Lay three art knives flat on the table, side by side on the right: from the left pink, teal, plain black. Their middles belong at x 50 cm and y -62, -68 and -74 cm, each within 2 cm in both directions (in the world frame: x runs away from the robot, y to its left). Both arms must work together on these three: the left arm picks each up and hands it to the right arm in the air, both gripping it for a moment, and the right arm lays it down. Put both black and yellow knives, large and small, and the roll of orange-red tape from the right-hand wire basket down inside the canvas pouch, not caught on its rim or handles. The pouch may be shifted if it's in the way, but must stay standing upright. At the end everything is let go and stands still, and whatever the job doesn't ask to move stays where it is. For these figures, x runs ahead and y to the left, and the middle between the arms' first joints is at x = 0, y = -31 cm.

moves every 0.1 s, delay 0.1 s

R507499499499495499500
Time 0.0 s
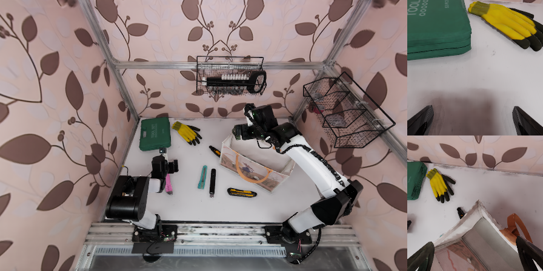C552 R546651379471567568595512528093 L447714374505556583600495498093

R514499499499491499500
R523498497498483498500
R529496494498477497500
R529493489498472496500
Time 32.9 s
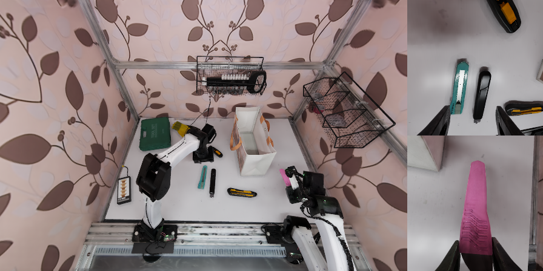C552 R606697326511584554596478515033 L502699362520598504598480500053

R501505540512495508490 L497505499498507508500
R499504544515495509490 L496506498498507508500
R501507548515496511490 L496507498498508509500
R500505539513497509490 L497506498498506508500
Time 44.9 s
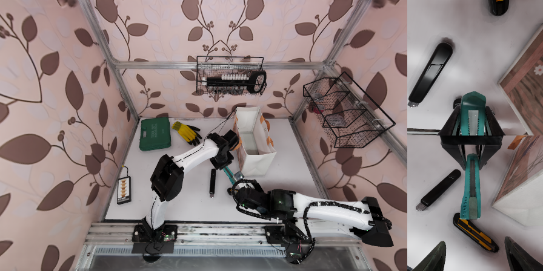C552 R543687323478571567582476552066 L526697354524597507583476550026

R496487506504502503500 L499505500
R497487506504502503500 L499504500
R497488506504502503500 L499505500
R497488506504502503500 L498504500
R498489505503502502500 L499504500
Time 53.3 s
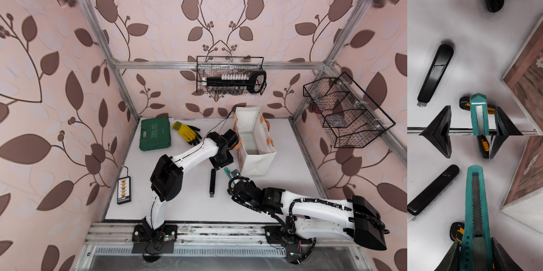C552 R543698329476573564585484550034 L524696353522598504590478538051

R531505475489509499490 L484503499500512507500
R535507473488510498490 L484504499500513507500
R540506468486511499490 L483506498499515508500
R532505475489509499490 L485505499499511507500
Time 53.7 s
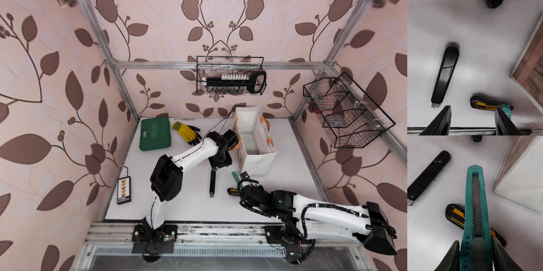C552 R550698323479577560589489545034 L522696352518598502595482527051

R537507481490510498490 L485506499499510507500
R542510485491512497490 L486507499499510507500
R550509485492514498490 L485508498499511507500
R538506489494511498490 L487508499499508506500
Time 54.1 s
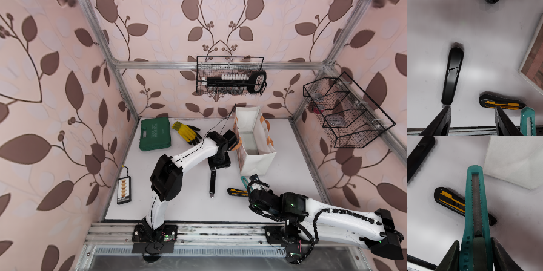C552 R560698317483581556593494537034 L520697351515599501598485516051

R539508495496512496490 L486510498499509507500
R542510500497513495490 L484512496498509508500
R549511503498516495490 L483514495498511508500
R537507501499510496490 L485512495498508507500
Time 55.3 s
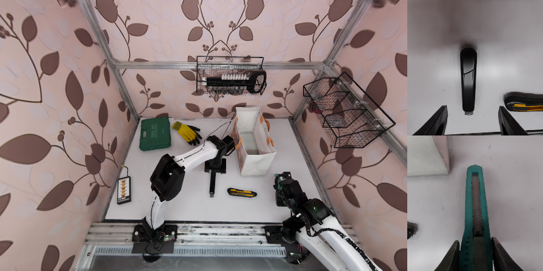C552 R597705323514580558599488492034 L514704349504600498600496492059

R508497531507494500490 L495511501500502503500
R507497538507494501490 L496507502
R515500544507498501490 L495507501
R509498536507497501490 L495507500
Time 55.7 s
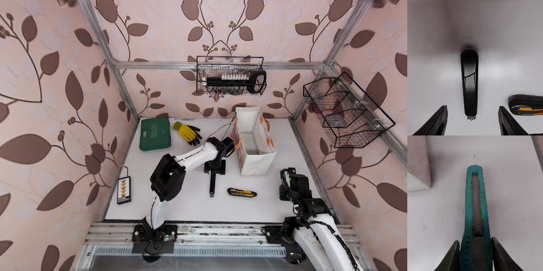C552 R604706330518579559598488487034 L513706349503600499599497489060

R505494541510494501490 L495507500
R506491547511495502490 L495506500
R510492553511496502490 L496506500
R506492542509496502490 L497505499
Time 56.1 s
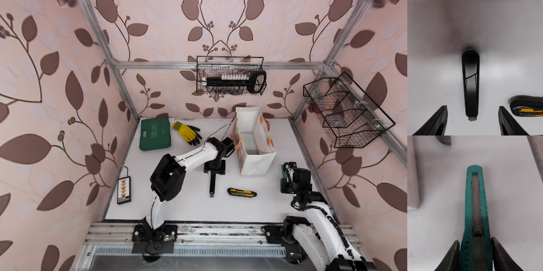C552 R608709340517579559598489487034 L513706349502600499599497489060

R504483548513495502490 L498505499
R504476556516495502490 L499504499
R507479563514495502490 L499504499
R505482549511496502490 L499503499
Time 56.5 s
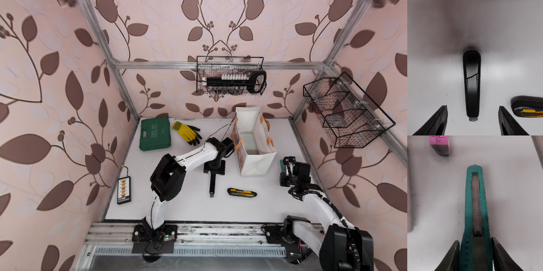C552 R610711350514578561599491488034 L512707349502600499599498489060

R503482548512495502490 L499503499
R503480552513495502490 L499503499
R504484559511494503490 L500502499
R503486546509495502490
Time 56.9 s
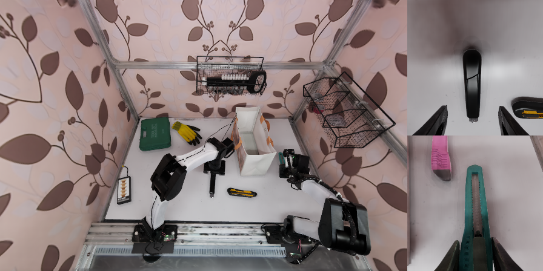C552 R612711362511576564599494491034 L512708349501600498599499489060

R503484546510495503490
R503485548510494503490
R504488555509494504490
R502489543508495503490
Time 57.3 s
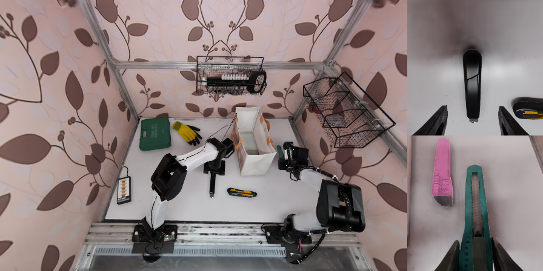C552 R613711374507574567600497493034 L512708349501600498599499489060

R501495541508495502490
R501500539508495502490
R502505541507495502490
R502504538507496502490
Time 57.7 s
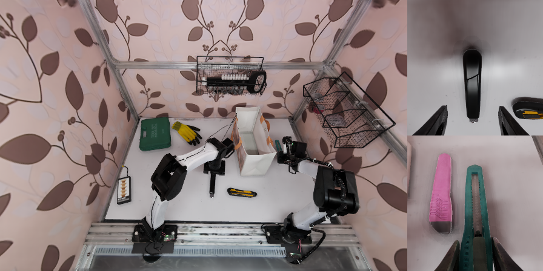C552 R614713384504572569600499496034 L512708349501600498599499489060

R501502530508496502490
R501501524508497501490
R500502518507497501490
R500502516506498501490
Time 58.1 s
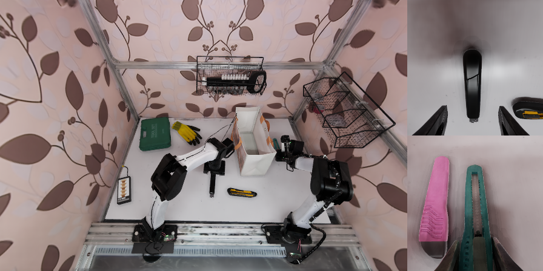C552 R614718390502571571600500498034 L512708349501600498599499489060

R500502514505498501490
R500503513504498501490
R500503512504498501490
R500504512504498501490
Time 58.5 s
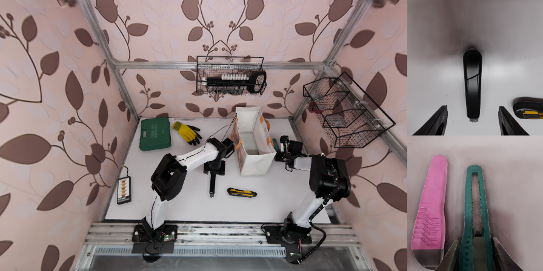C552 R615720392502570571600500498034 L512708349501600498599499489060

R499503511504498501490
R499502509503498501490
R498501507502498502490
R498501506501498502490
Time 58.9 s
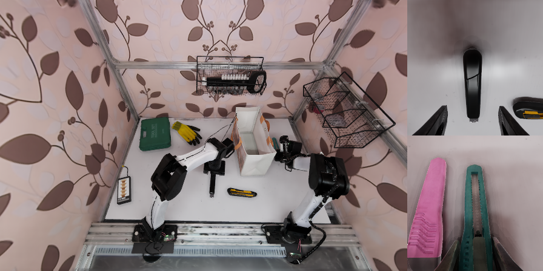C552 R615721393502568573600500498034 L512708349501600498599499489060

R498501506501498502490
R498501506501498502490
R499501505
R499500503
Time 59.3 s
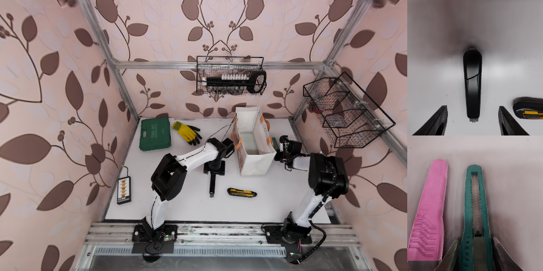C552 R615721394501568573600500499034 L512708349501600498599499489060

hold
hold
hold
hold
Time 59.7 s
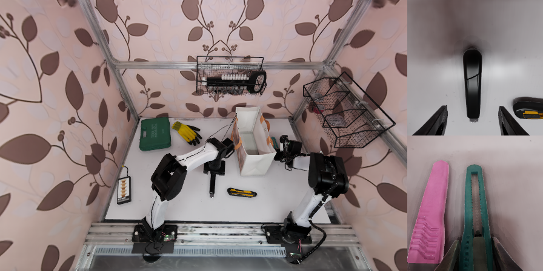C552 R614721394499568574600502499034 L512708349501600498599499489060

hold
R501500500500500499530 L500511502500500499485
R501500500500500499530 L500520503500499499485
R501500500500500499526 L500527504500499499491
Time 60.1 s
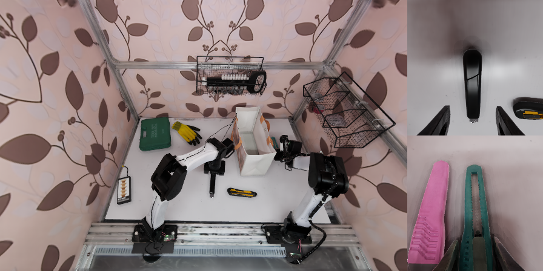C552 R614721395499568574600502500049 L512709349501600498599499489049

L501524505
L502520506
L503516506
L503515504
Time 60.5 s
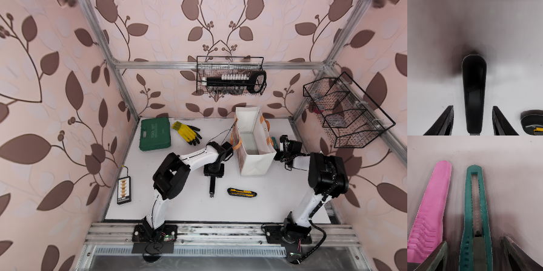C552 R614721395499568574600501500063 L512716349500600497599500489045

L502514504
L501514503
L501513503
L501513503
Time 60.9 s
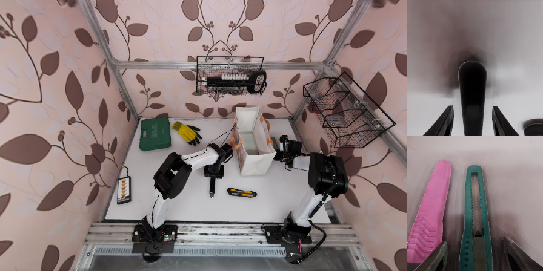C552 R614721395499568574600501500063 L512719349501600498599499489045

L501511503
L501508503
L500505502
L500504502
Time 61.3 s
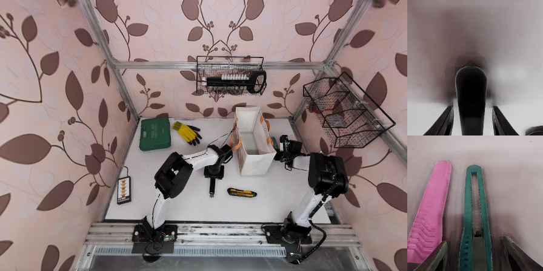C552 R614721395500568574600501500063 L512721349501600498599499489045

L500504501
L499504501
L499503501
L500502501
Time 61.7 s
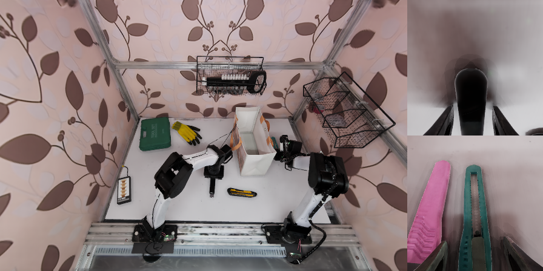C552 R614721395500568574600501500063 L512722349501600498599499490045

hold
hold
hold
hold
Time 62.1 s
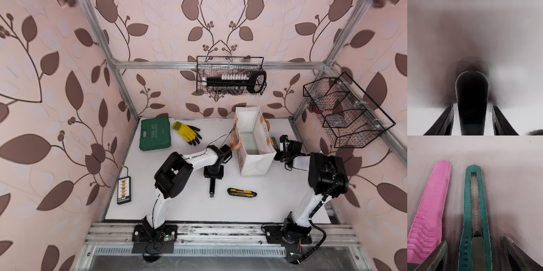C552 R614721395500568574600501500063 L512722350502600498599498490045

hold
L500500500500500500460
L500500500500500500460
L500500500500500501473
L500499500500500501473
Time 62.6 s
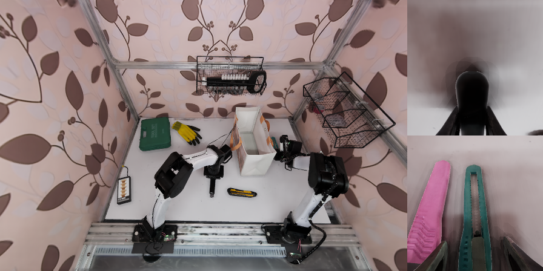C552 R614721395500568574600501500063 L512722350502600498599498490028

L500499500500500500472
R500487500
R499474500
R499459491502498500500 L501487500
R498445482505497499500 L501474499500499500490
R496453469508494498500 L504469498501495498490
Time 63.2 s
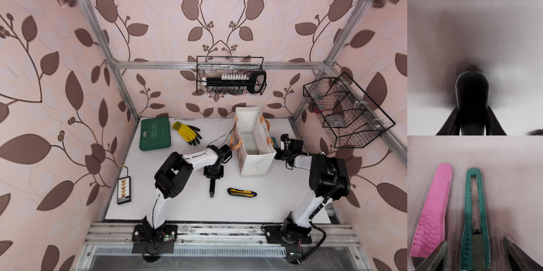C552 R615715394500568574600500500063 L512721350501600498599498490028

R492473457508492499500 L506467497501490495490
R488496450505490499500 L506468495502487494490
R488499452507489499500 L508469495502487493490
R487490458511488498500 L510472497503488492490
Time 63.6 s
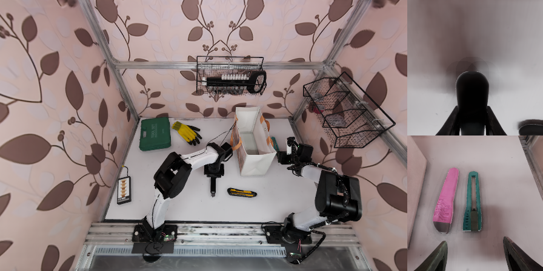C552 R615708380498563577600498504063 L512717349502600496600498497028

R488482461514487497500 L511477497503490492490
R489481475512489497500 L510481497503493493490
R485482475511488497500 L510482497504493493490
R481485470510488497500 L510483497504493493490
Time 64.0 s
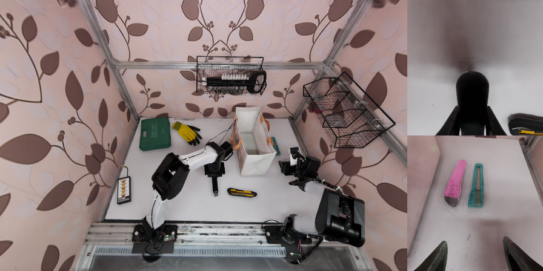C552 R614705368494556582599495510063 L513715348505600497600495506028

R479487460509488496500 L510484496504492493490
R482490469507489497500 L509484497503493493490
R477492471503489497500 L509483497503493493490
R472496468500489497500 L510482497504492493490
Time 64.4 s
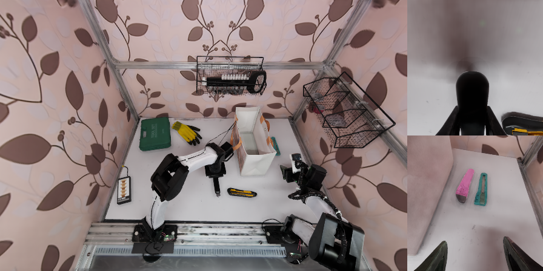C552 R611700359491548588598487517063 L515714348508600498599493512028

R467496460498489497500 L511481496504492492490
R472499467498491498500 L511482496504494493490
R469504469494492499500 L511482496504493493490
R463508470490492499500 L511482496503493493490
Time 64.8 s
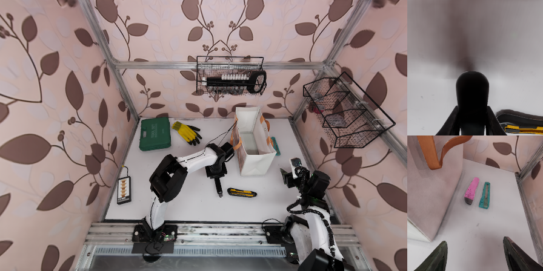C552 R605692350489542590595478522063 L517713347511599500598490518028

R460504466489493497500 L511481495503492492490
R474501474491497496500 L510481496503493493490
R478496477491501495500 L512478496504493492490
R477496478489503495500 L515476495504493492490
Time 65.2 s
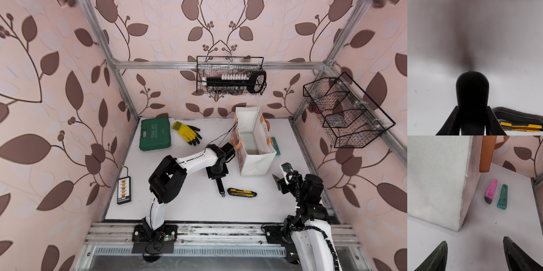C552 R593691343482547586591475533063 L518712346513599501596488523028

R471489476491502494500 L517473494504492492490
R487489482494506495500 L514475495504493493490
R493491482495509495500 L515472497504493492490
R493492480495509494500 L516469498505492492490
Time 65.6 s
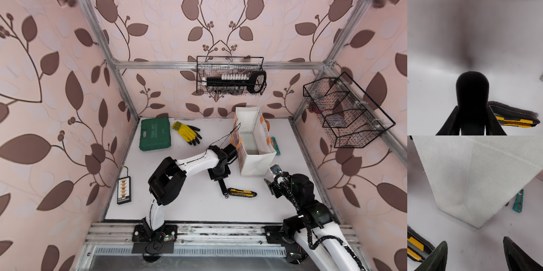C552 R581687337478554581586472542063 L521711344514599502595486528028

R480488476496505494500 L518466498505491491490
R492489484498508496500 L516468498505493492490
R498491484500510498500 L517469498505493493490
R498491480502509499500 L518469498504492493490
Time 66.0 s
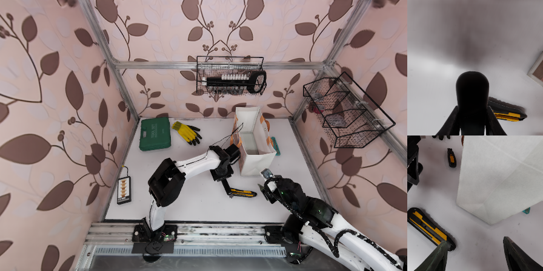C552 R571684330476559577582469548063 L524707343517598505592482534028

R485487472503503501500 L521468498504491493490
R494489482503505501500 L516473499504492494490
R501493483505506504500 L515476498504492495490
R502495482507505507500 L514479497503491496490
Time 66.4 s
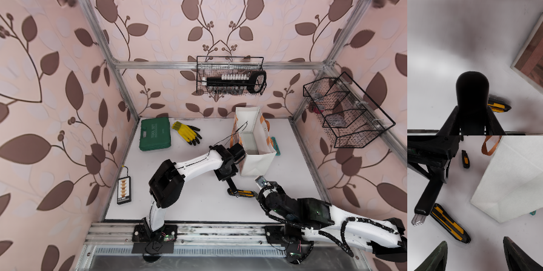C552 R564682321475559576580468551063 L530702341521597507589478540028

R495494476508500508500 L517477497503491496490
R499494484507503507500 L515479499503492496490
R501496495507505507508 L513485499503493497490
R499496502507504508508 L511490499502493498490
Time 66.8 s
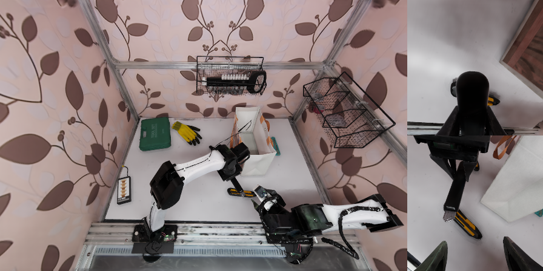C552 R559683313466556576576470557064 L534697341524597510586474544028

R497498504507502508500 L511491499502494498490
R495501502506500506500 L512490500502494498490
R496500501505500504500 L509490501502495498490
R499498502505500503500 L509489501502495498490
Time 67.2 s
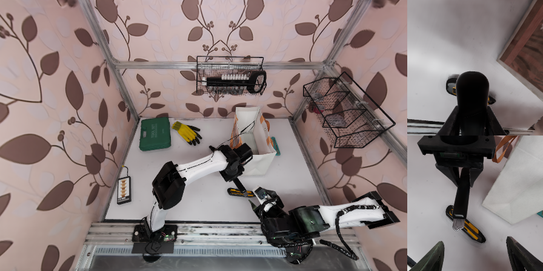C552 R557683313464551578579473555070 L536697340524597511584474548028

R502498503504501502500 L509490500502496498490
R503499503504501501500 L511489499502496498490
R504499503504501500500 L512489499502495497490
R505499503504501500500 L512489499502495497490
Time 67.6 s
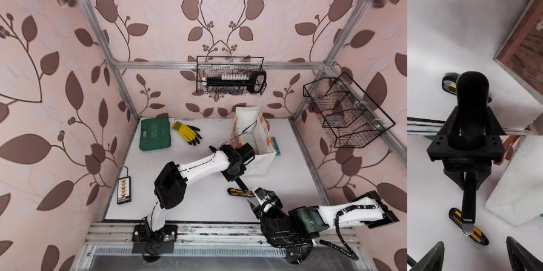C552 R556683313462550578580474555070 L538696340524596512582474550028

R504500502503501500500 L508491500502496498490
R503499501 L506492501503497498490
R503500501 L504493501503498499490
R502501501 L504493501502498499490
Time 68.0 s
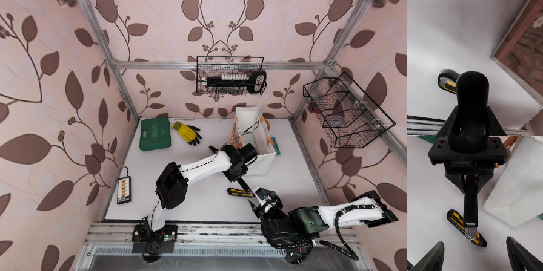C552 R556683313463547580580473554070 L540695339524596513581473552028

R502501501 L504493501502499498490
L504492501502499498490
L504493500502499498490
L503493501
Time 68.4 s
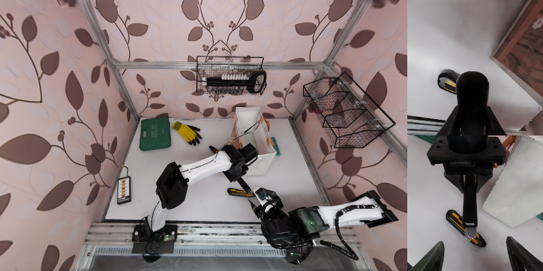C552 R557683313463547580580472553070 L540695339524596513581473553028

L502494501
L501495501
L501495501
L501496501
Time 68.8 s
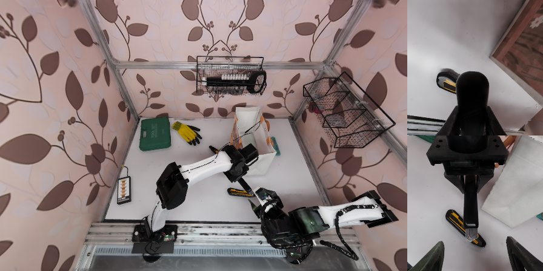C552 R557683313463547580580472553070 L541694339524596514580473553028

L500496501
L500496500
L500496500
L500496500
L500496500
L500496500
L500497500
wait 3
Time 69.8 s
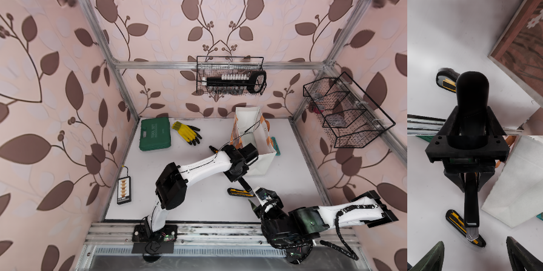C552 R557683313463547580580472553070 L541693339525596514580472553028

hold
R492508510499498499491
R487514519499496499491
R484514519499495499495
R476508515500491501490
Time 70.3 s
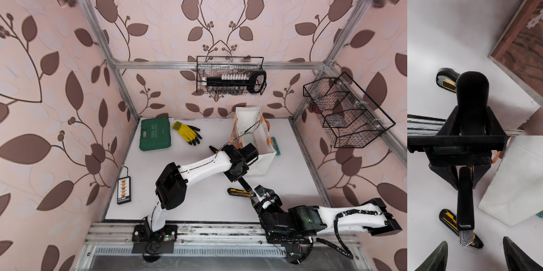C552 R558687318468549581581471550062 L541693339525596514580472553028

R472503511500490502490
R475504512500491503494
R478503511501493503500
R480501508501493503500
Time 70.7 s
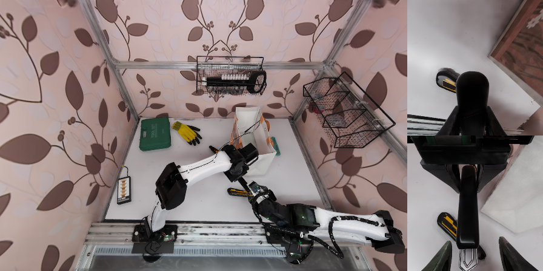C552 R554691323464551579578470555052 L541693339525596514580472553028

R482499506501494503493
R484498507501496504493
R487500507501497504500
R488501508501498503500
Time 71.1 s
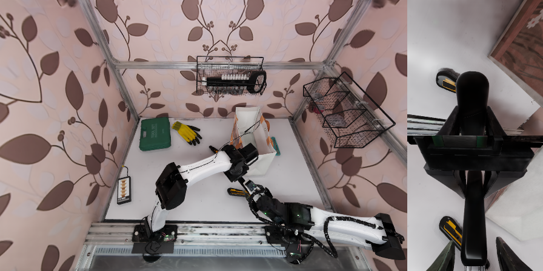C552 R551692325462550578577470557046 L541693339525596514580472553028

R488500508501498503500
R489498506501498504500
R491497503501498504500
R493495501501498504500
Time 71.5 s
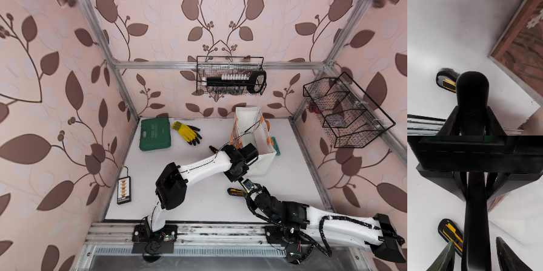C552 R550693326462551577576470557046 L541693339525596514580472553028

R494495501501499504460
R494495501501499503460
R494496501501499503473
R494495501500499503473
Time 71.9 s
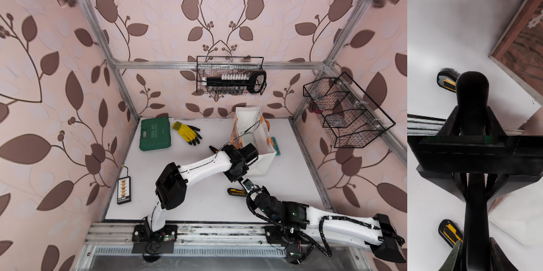C552 R550693327461550577576470557028 L540693339524596514580472553028

R494495501500499503473
R495495501500499503490
R496495501501499503490
R496495501
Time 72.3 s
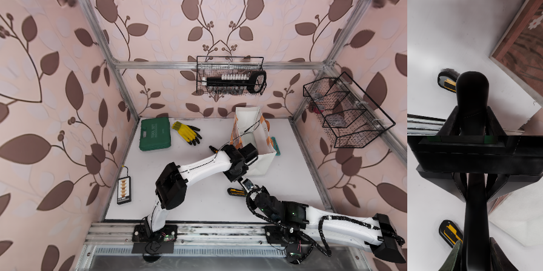C552 R549693327461550577576470558028 L540694339524596514580472553028

R496495501
R496495500 L502500500
R497495500
R497495500
R497496501
R497497501
R497497501
R498496500 L502500499500501499526
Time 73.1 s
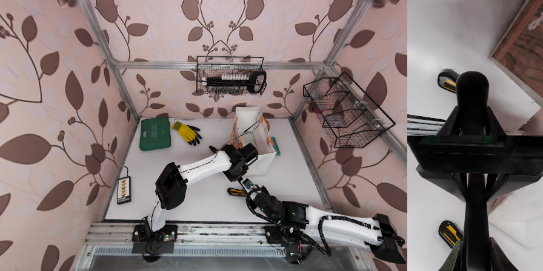C552 R549693327461550577576470558028 L540693340524596515580472553028

R498497500 L502501499500501499526
R498498500 L502501499500501499523
R506505500499502496490 L497502498
R508508499498502494490 L495503498
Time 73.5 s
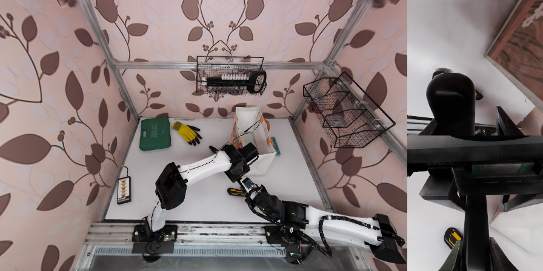C552 R547691327457546577577474558028 L542693340527595515579469553052

R508507499498502495490 L495503498
R519512495496500494490 L485496501499502503500
R530516492494499494490 L475490503499504504500
R540513489490497494490 L461490505500508505500
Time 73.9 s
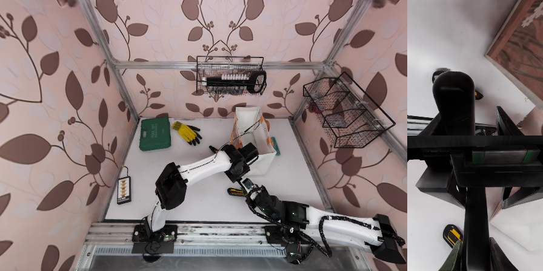C552 R548691327457548577576474559028 L541693340527595515580469552052

R546515487486495491490 L450493505500511507500
R547519484482492487490 L444498504500514508500
R553520485481495484490 L435506503500514513500
R558518485481498484490 L428513500498515517500
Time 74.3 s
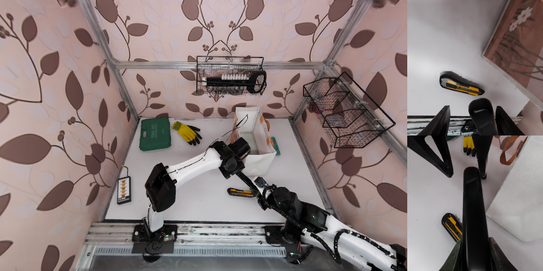C552 R560689325453553570574481564028 L534687342532593515584465542053

R549515479480493488490 L432513499498516516500
R524514475483486493490 L456506500500514510500
R515513475485484497490 L466503500500513507500
R512514478485484499490 L469502500500512506500
